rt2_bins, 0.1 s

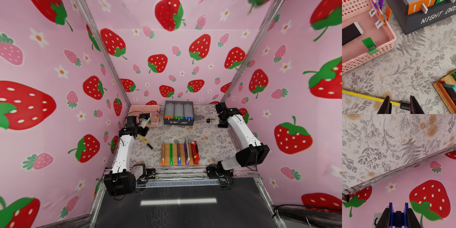R 306 -350 230, 26 -41 -87, 91 -19 36, 22. L 291 274 206, 55 -32 -77, -50 -87 0, 25. Camera -119 87 893, 63 -2 -77, -3 -100 0

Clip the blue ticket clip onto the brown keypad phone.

0 122 146 130 133 112 116 222 128 128 128 128 128 128 186
